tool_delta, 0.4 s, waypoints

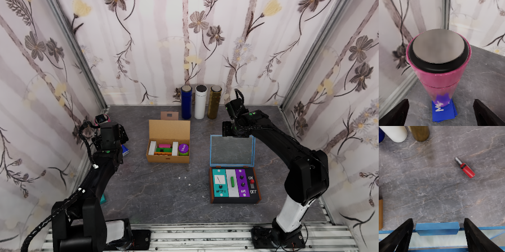R 215 711 535, 2 89 46, 100 0 -4, 69. L -350 688 498, -45 48 75, 86 1 51, 85. Camera 882, 1 78 62, 100 -1 0

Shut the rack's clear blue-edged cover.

R504498503501502500501 L500500500500500500501
